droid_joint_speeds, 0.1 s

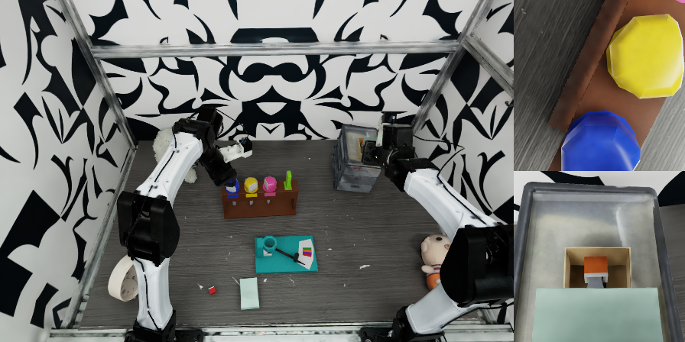R joints 4 93 75 -17 9 8, 485 -299 237, 82 -11 -57, -14 -99 -1, 50. L joints -14 117 115 -71 15 46, 423 150 186, 16 -31 -94, -89 -47 0, 59. Camera -124 68 889, 63 -1 -78, -1 -100 0

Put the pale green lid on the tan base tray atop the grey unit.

[-0.01, 0.02, 0.04, -0.01, -0.02, -0.01, 0.47, 0.00, 0.00, 0.00, 0.00, 0.00, 0.00, 0.34]
